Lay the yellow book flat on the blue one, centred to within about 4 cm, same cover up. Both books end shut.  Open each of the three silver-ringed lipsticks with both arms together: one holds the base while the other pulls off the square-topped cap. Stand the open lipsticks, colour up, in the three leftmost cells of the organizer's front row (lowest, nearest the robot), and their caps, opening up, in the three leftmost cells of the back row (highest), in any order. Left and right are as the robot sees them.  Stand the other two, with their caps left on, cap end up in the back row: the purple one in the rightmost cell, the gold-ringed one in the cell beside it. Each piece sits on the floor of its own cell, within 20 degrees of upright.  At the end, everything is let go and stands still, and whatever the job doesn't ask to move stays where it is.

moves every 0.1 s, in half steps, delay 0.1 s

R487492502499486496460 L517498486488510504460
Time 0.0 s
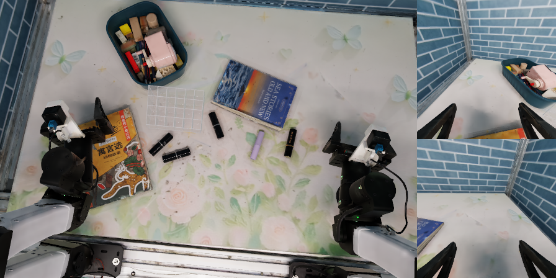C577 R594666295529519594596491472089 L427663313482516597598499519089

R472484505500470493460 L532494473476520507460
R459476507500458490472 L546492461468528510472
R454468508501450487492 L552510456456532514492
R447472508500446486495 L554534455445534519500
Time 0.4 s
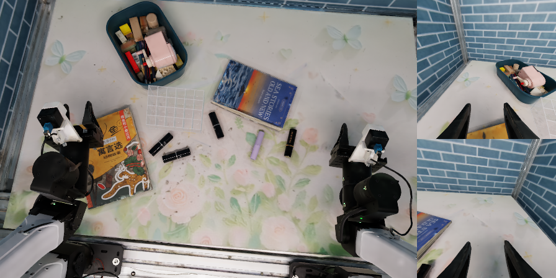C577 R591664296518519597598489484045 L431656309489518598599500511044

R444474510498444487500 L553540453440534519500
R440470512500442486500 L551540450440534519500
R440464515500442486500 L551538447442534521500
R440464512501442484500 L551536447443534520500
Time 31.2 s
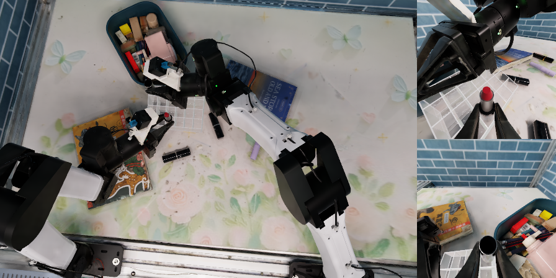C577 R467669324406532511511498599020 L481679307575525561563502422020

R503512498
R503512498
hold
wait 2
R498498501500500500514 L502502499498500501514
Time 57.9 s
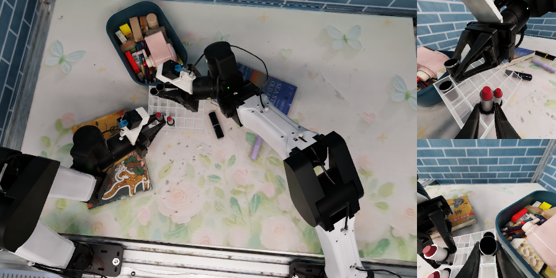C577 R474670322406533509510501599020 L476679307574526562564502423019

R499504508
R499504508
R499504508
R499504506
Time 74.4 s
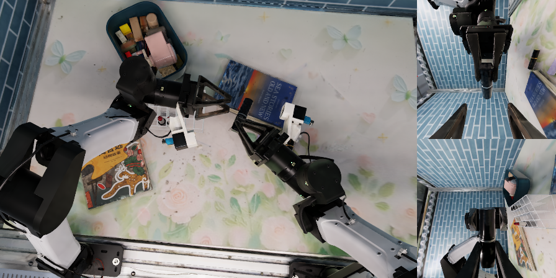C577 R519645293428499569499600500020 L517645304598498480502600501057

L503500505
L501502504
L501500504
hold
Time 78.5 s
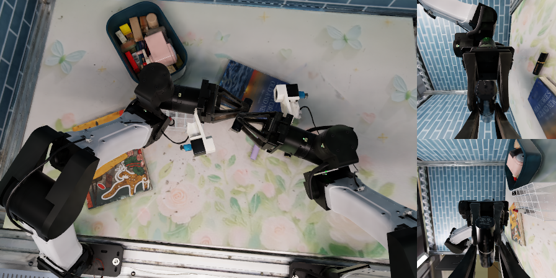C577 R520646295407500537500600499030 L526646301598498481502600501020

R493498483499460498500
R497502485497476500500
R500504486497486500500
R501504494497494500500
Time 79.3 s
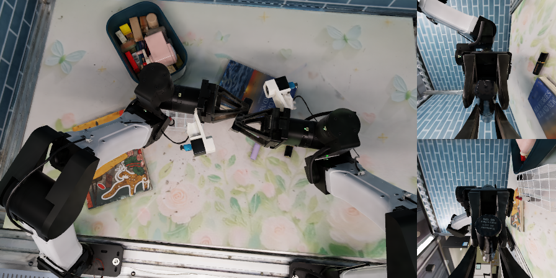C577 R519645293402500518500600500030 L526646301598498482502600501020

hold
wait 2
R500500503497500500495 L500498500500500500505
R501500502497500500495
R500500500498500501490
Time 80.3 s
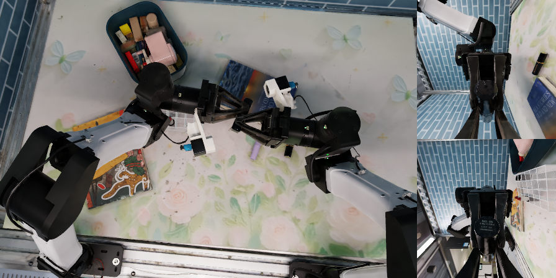C577 R519645293402500518500600498020 L526646301598498482502600500020

R499498498502500499495
R490500478500498500495 L506496520
R481500462501498502505 L512496535
R481500462 L512496538
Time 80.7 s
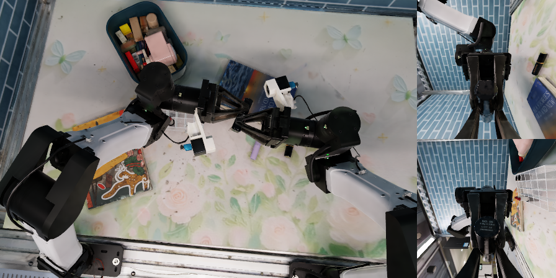C577 R520645294402500519500600498020 L527646301598499480501600500020

R476500448 L515496546
R468498437500488500500 L515494553502488499500
R463498429500484500500 L517494559502484499500
R458500422500478500500 L517494566502480499500
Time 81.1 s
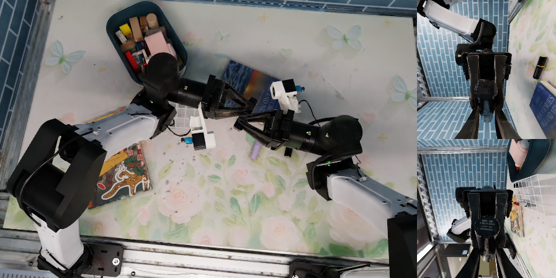C577 R521645294404500529499600499020 L529646301596499471501600500020

R455502417499474498500 L517496573502474499500
R450502411499470498500 L518498578502470499500
R447502403499464498500 L517496583502466499500
R445504400499462498500 L517498588502462499500
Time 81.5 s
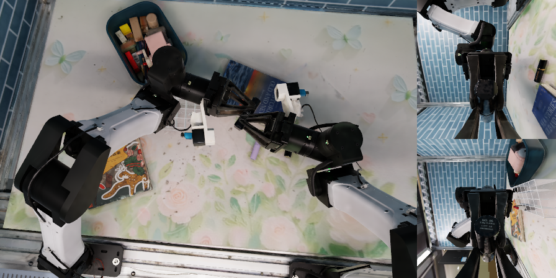C577 R521645294406500535499600499020 L530646301594499465501600500020

R445506400499460498500 L516500589502462499500
R481502448500482500500 L505506550500478500500
R495496472503492500500 L503514529497488502500
R499494481 L501518519496492501500
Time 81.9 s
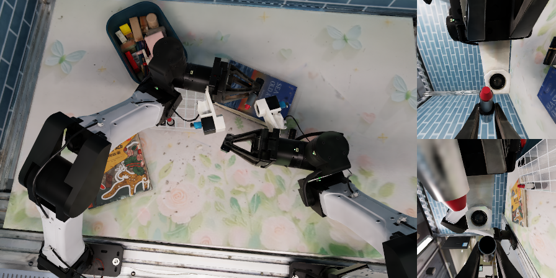C577 R513646283402501519500600497020 L532644311598498478503600503020

R499492484 L499516516497494502500
R500492486 L498514514
R500492486 L498510511
R498492487 L498510511
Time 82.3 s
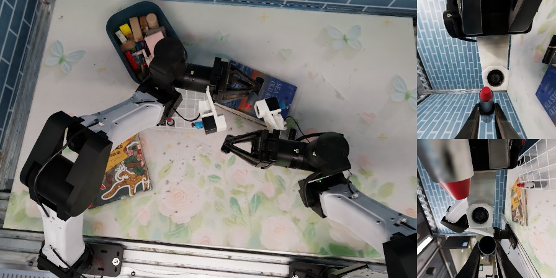C577 R514646282402501519500600497020 L532645312598498480502600502020

R499492491 L499508508
R497494495 L497506507
R498496497 L496502505
L497498502
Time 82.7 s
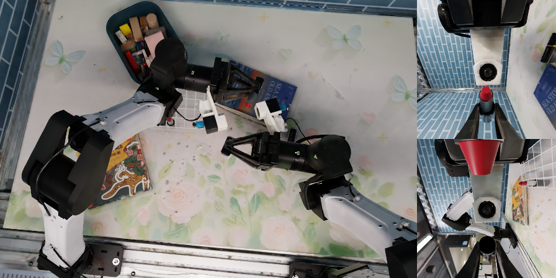C577 R514645281402500518500600498020 L533646313598499481502600501020

hold
hold
hold
R528502491512498496500 L474498511486494498500
R554504480523496491500 L446500523475488496500
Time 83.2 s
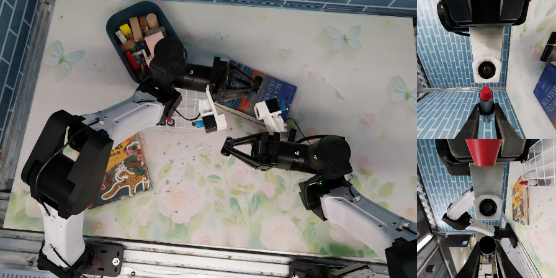C577 R513645280402500517500600499020 L532646314598499482502600501020

R552504481523496491500 L443500523473486497500
R538508498528494488500 L435506511465484495500
R516518509530490487500 L434502497461482493500
R495524528533488484500 L429502481457480491500
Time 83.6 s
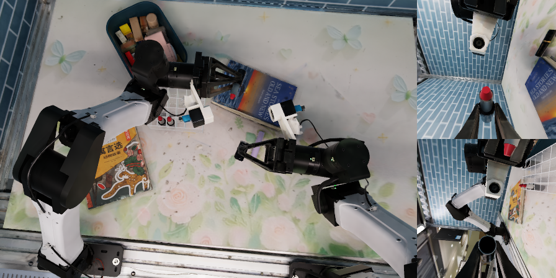C577 R520644278401501516504599514020 L523649318599496491502599486020

R479518546539488485500 L422488476458478488500
R469522561539490485500 L423470473461476486500
R464532564537492484500 L423464470465476485500
R459536560535492483500 L425468469465476485500
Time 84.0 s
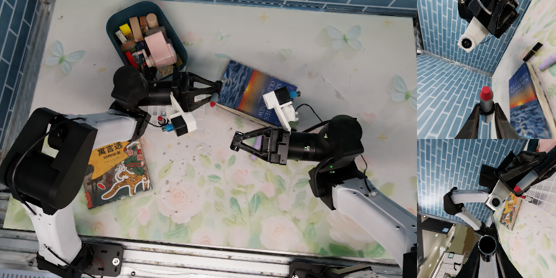C577 R517644284401504511508593537020 L510655315600495504506592461020

R459536563536492482500 L425476469463476485500
R461536566536494482500 L423482470461474486500
R462538568536494482500 L423482470461474486500
R462540565535494480500 L423482470462474487500
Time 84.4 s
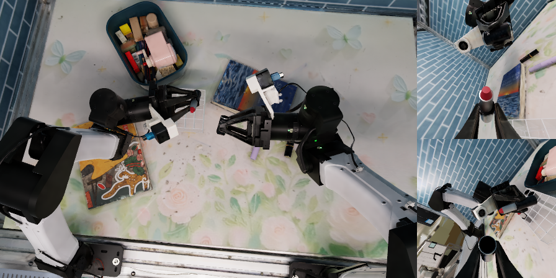C577 R510645293401509507511581558020 L498657311598494519516580443020

R461542563535494480500 L425484472462476487500
R461544563533494482500 L426488471462476487500
R461546563533494482500 L425494469460476489500
R461546563533494482500 L427496468460476489500
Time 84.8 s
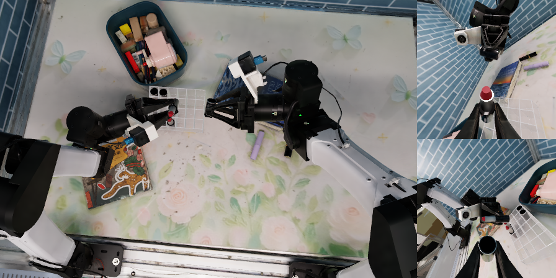C577 R503647303401514505513565575020 L485659308594497534528565429020

R463544562534494479500 L427498468459476490500
R462544561534494479500 L429504469456478489500
R462546558534494479500 L429512469453478489500
R461554552532494480500 L442518472452478490500
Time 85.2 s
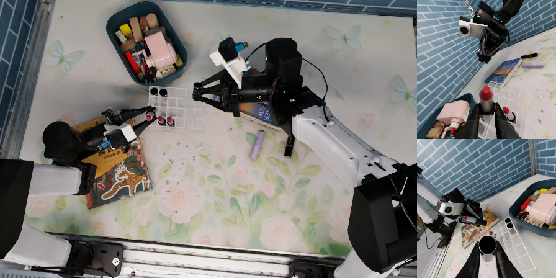C577 R497648313402519505513544589020 L473660304588502547541549423020

R460558547532494480500 L453524474450478488500
R457562540531494478500 L480526485449480489500
R454562532532494480500 L494534495449480489500
R454564522531496481500 L513536505450478491500
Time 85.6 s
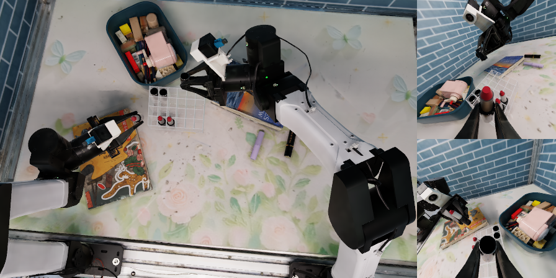C577 R489651320403525506512523597020 L465663303582510557552529420020

R457564515526496482500 L524536510455480492500
R466562514522498482500 L529528514463482492500
R479558515514500485500 L517518517475484493500
R490554514506500491500 L510516515484488494500
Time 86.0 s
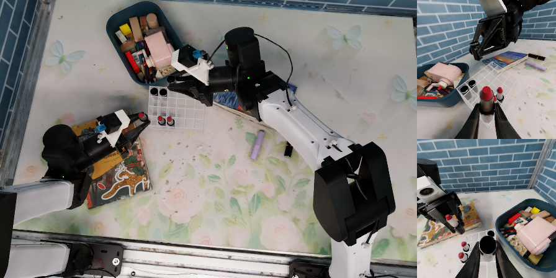C577 R482656320405530507509505599020 L468669305577521560560509421020

R495554513500502493500 L507518507488492496500
R496552512498502494500 L509514503493496497500
R495548511498502494500 L511506502498498497500
R494546509 L512506504499498496500
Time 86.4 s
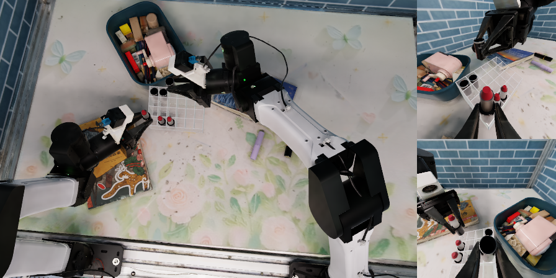C577 R481660321405531509509500600020 L469673306574526562564503423020

R493548507497500495500 L512502504502498496500
R495546506495500496500 L512490504505500497500
R497542507495500496500 L511480502508500497500
R497534507493502497500 L508480501508502497500
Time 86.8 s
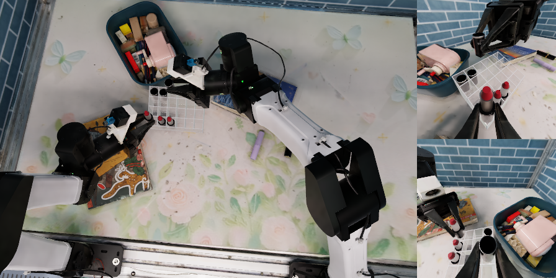C577 R480662321406532509509498600020 L469677307573528563565500424020

R497532507492502496500 L509480499507502495500
R499534506492502496500 L509480499507502495500
R499534506492502496500 L509482499507502495500
R501530504492502496500 L508482497508502497500
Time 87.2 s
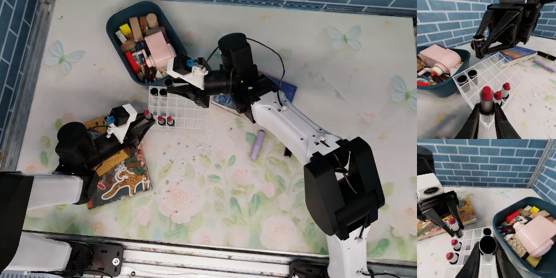C577 R480663322406532509509498600020 L469676307572528563566499425020

R500518503493502497500 L506486498506502498500
L503490498
R498496501 L500494497
L500496497
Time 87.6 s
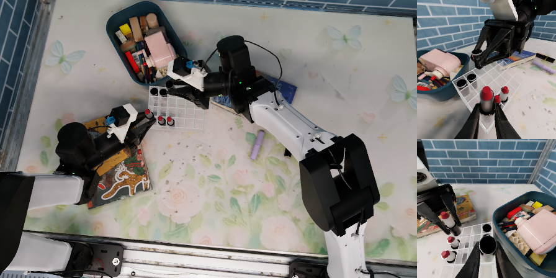C577 R480666322406534509510499600020 L470675307573526563565501424020

L500498497
hold
L499502496
L499502496
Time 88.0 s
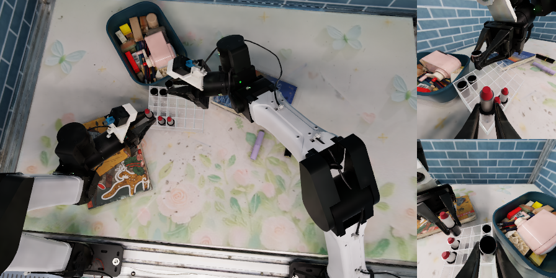C577 R480666322406534509510500600020 L470674307573525563565501424020

L499502496
hold
hold
L500504500
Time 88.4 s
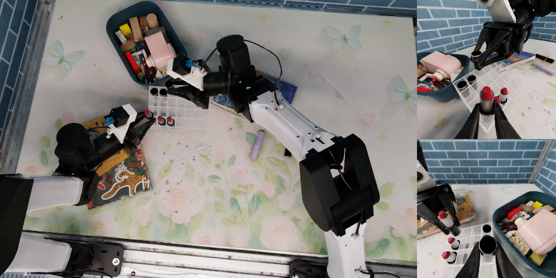C577 R480666322406534509510501600020 L470674307573525563565501424020

hold
R499506496 L499508498
R497514492 L496512498
R499518496 L494518499
R502524499 L496522501
R504522502 L498520501
R506524505 L498516504
R508522509 L497512507
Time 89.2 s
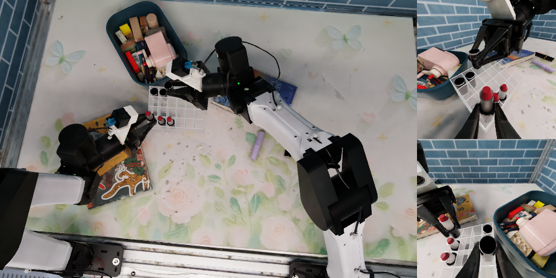C577 R479667322406534509509501600020 L470676306574526563565500424020

R506520508 L497518507
R505518507 L497520507
R505510507 L497516507
R506506505 L497510507
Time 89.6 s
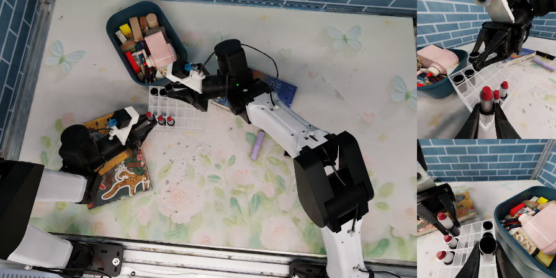C577 R479670322407535508509502600020 L470678306574526563565500424020

R506506505 L498510504
R506506505 L498508504
R506506505 L498508504
R506506505 L498508504
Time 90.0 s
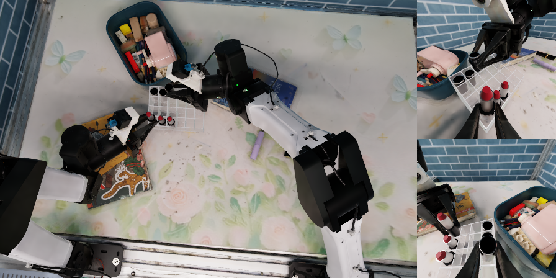C577 R479670322406534508509501600020 L470678307574525563565501424020

R505506504 L497508502
R506504501 L498502504
R503504498 L498498504
R503504498 L500498503
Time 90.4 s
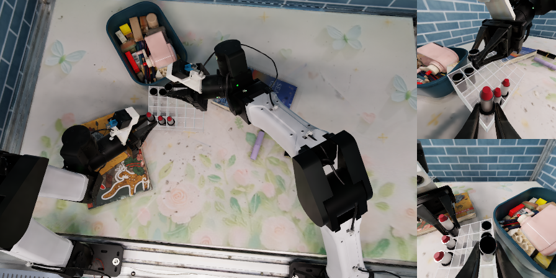C577 R479670322406534509509500600020 L470679307574526563565500424020

R503504498
R502504496
R503504498
R503504498
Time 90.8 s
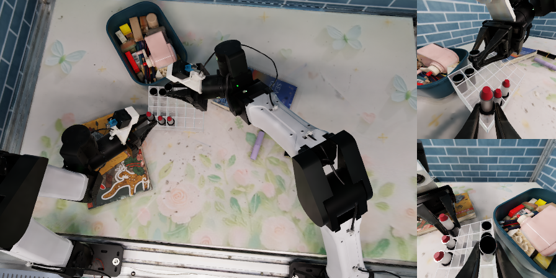C577 R479670322406533509509500600020 L470679307574525563565500424020

R503504498
R503504498
R502504499
R502504499497500500514 L500500500502498499514
R502504499497500500507 L500500500502498499507
R502504499
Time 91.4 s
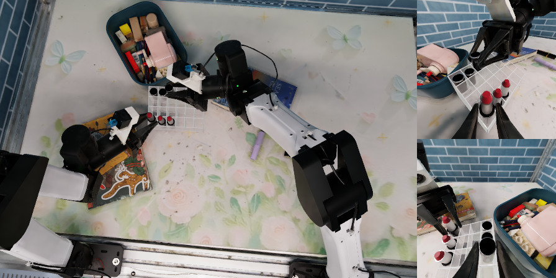C577 R479671322406533508509500600027 L470679307574525563565501424027

hold
hold
hold
hold
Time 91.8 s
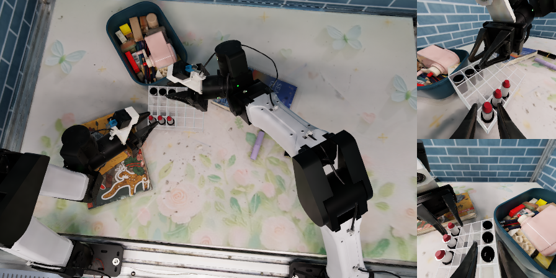C577 R479671322406533508509500600027 L470679307574524563565502424027

R500492500 L498472497
R500482500 L497442495496500501500
R500480500 L498440494
R502444499 L473440475486500512500
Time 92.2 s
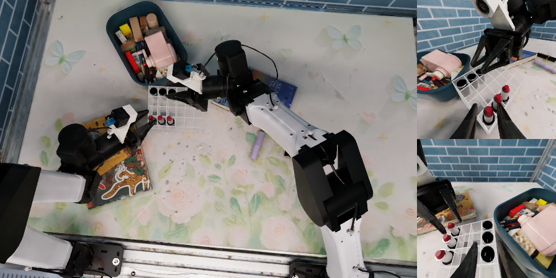C577 R479671322406533508509500600027 L470673308573523564565504424027

R504406499 L446464457468500524500
R534400496 L432478462465502534500
R559394498506502501500 L438500470464506535500
R578390500513500505500 L448540471455510536500
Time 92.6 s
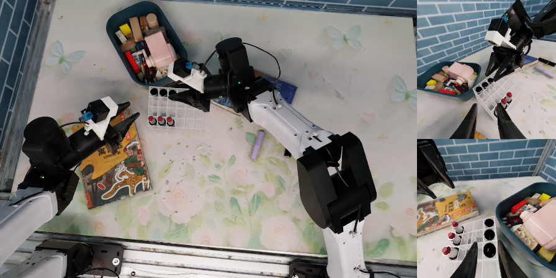C577 R482669321407537507510507599027 L461659307568529568568510427027

R586410491509506503500 L449556469454510535500
R584430481506512501500 L450540474462512536500
R572444474502514499500 L453526482470512533500
R563450475500522497500 L442524490471512539500
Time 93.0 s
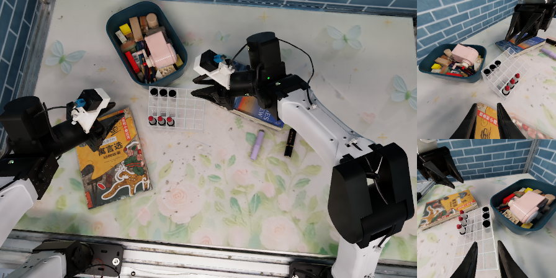C577 R497663320409540511517510598027 L452662307561551560566509425027

R563452483500532493500 L431524492469510543500
R565458484496540491500 L420522497470510548500
R563458495498544490500 L419520495468510549500
R562458501498546490500 L418520491467510550500
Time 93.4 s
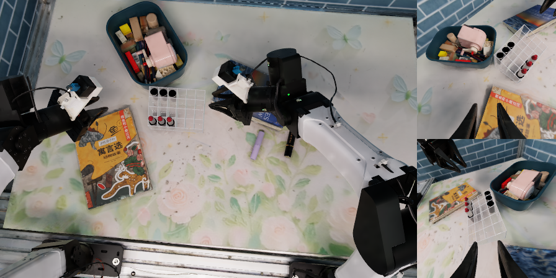C577 R508665312414548519531519593027 L440664311549569553562515423027

R563464503496548488500 L417518489467510550500
R564468502495548486500 L417518489467510550500
R566470500495548486500 L414518489467508550500
R569472498493550486500 L425532487465508551500
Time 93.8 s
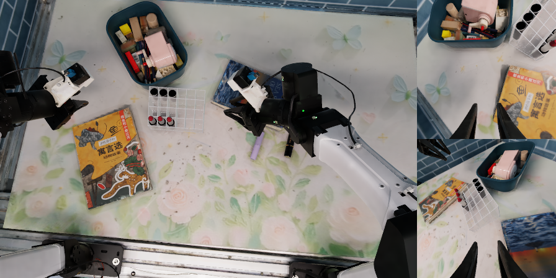C577 R518666309425558531552523582027 L427666316531585543556521420027

R570476495490550485500 L434544485465508551500
R565476496491546487500 L456564479467508547500
R559476498494542487500 L472578478471508542500
R552476498495538489500 L488578479476508536500
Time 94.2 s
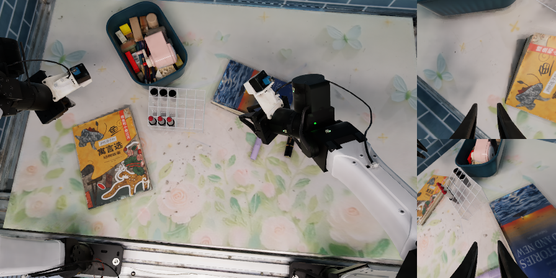C577 R528668305438568540570525566027 L417674316510595531550522416027

R557478494494540487500 L492554481484504526500
R565480492494544487500 L493530483489502515500
R572482489491548484500 L494506487494502509500
R574482487490550485500 L499502488495502503500
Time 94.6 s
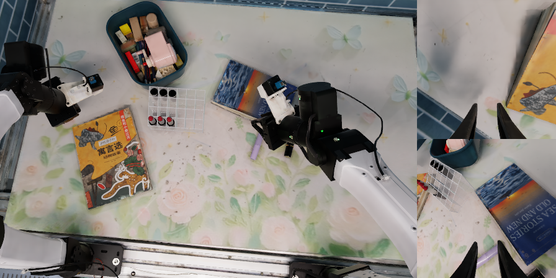C577 R536670301452576543583525550027 L415682315498597524545523414027

R574484487489550484500 L504502485494502502500
R576486484489550484500 L506502484493504500500
R576488484487550482500 L507502483493504497500
R575490482487550482500 L506502484493502497500
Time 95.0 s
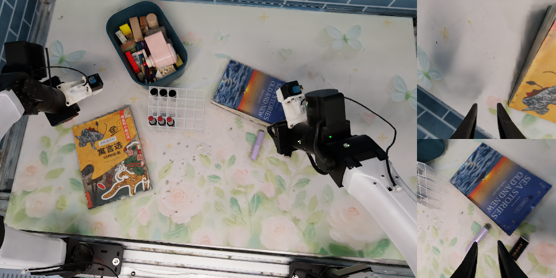C577 R547672297469585542594521527027 L415682315496597525545524414027

R567492485487550482500 L505502487
R561492489490548482500 L503500491
R545484498498538487500 L504500495
R533488506498536487500
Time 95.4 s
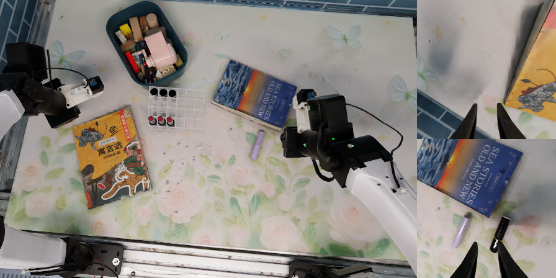C577 R555676292486592536599514504027 L415682314497598522545521413027

R524492513498534487500 L503496500
R517496515498532487500 L501496502
R512494521499528488500 L501496502
R503490522503522491500 L500496503
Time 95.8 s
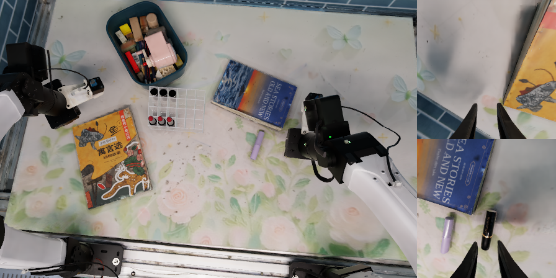C577 R560679290497595530599507487027 L415683313497598521545520413027

R498488526506520491500 L500496503
R498488526506520491500 L500496503
R498488526506520491500 L500496503
R499486527507516493500 L500496503
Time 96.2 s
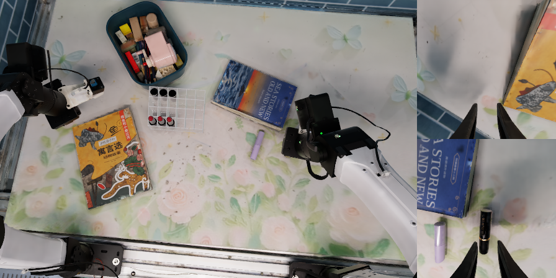C577 R560682290503597525597502477027 L416683313498598521544520413027

R498480526508510494500 L500496503
R497476527511506495500 L500496503
R495472528512504496500 L500496503
R495472528512502496500
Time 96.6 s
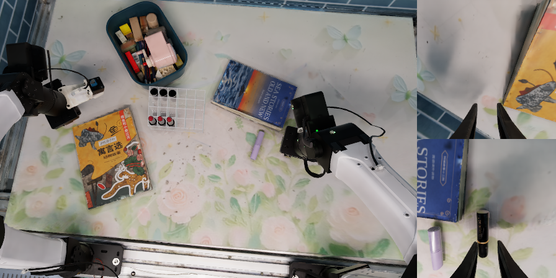C577 R561684289506597522596500472027 L416683313498598521544520413027

R495474528513500498500
R495474528512500496500
R494478523510500498500
R495482518509500499500
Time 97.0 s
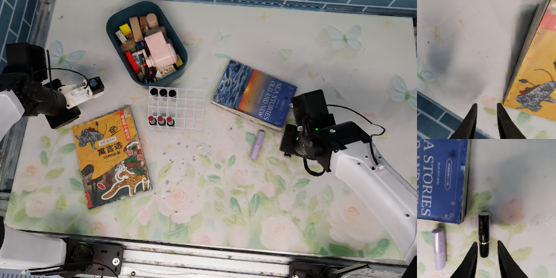C577 R560682291507597525596500472027 L416682313498598522544520413027

R499490508
R501496504
R500496503
R500496503
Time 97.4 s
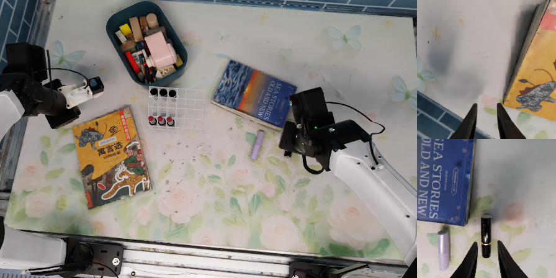C577 R560681293508596526596500472027 L416682313498598522544520413027

R500496503
hold
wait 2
R502504503486502505509
R506510505470502509509
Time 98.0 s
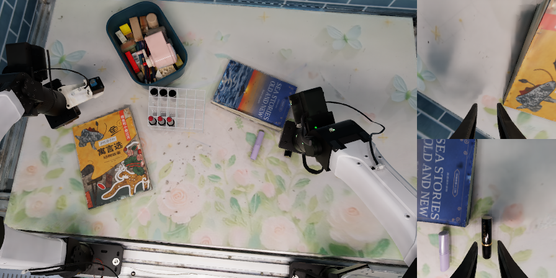C577 R560681293508596527596500472029 L416682313498598522544520413027

R505520507456502514505
R510536493443502516500
R509546474434500517500
R506544467432498518500
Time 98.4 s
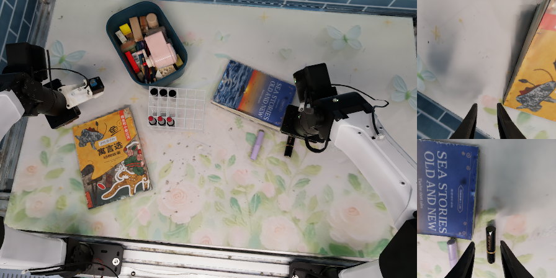C577 R560681300503599515595502469035 L416682313498598522544520413027

R501534460447498515500
R500530454455498512500
R499526452461496510500
R498528465465498510500
